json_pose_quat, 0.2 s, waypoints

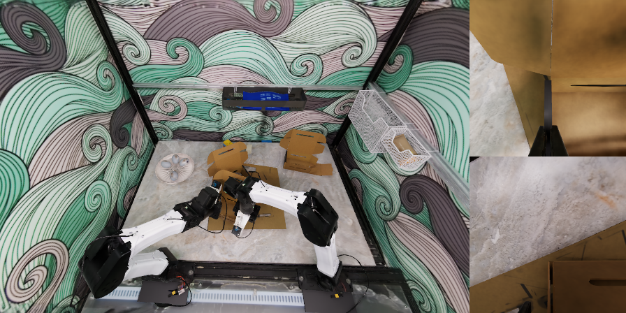R 215 2 58, -1 -1 -100, 37 93 -1, 39. L 264 139 88, 63 -23 -74, -35 -94 0, 6. Camera -139 30 882, 65 4 -76, 5 -100 -1
{"right": {"position": [0.215, 0.002, 0.058], "rotation": [0.005, -0.190, -0.982, 0.006], "gripper": 0.039}, "left": {"position": [0.264, 0.139, 0.088], "rotation": [0.062, 0.919, -0.166, 0.352], "gripper": 0.006}}

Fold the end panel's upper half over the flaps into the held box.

{"right": {"position": [0.215, 0.001, 0.082], "rotation": [-0.006, -0.208, -0.978, -0.023], "gripper": 0.040}, "left": {"position": [0.264, 0.140, 0.088], "gripper": 0.000}}
